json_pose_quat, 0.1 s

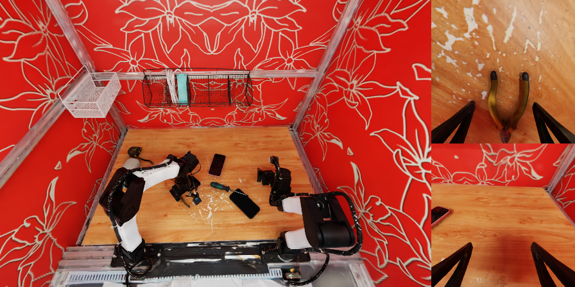R 361 -295 81, 91 3 -41, 5 -100 3, 93. L 256 116 29, -6 -8 -99, -63 77 -2, 91. Camera -131 -14 866, 65 -1 -76, -2 -100 0
{"right": {"position": [0.361, -0.295, 0.081], "rotation": [0.001, 0.839, 0.029, 0.543], "gripper": 0.093}, "left": {"position": [0.256, 0.116, 0.029], "rotation": [0.043, 0.335, -0.941, 0.026], "gripper": 0.091}}

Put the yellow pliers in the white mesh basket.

{"left": {"position": [0.256, 0.121, 0.016], "rotation": [0.035, 0.327, -0.944, 0.014], "gripper": 0.092}}
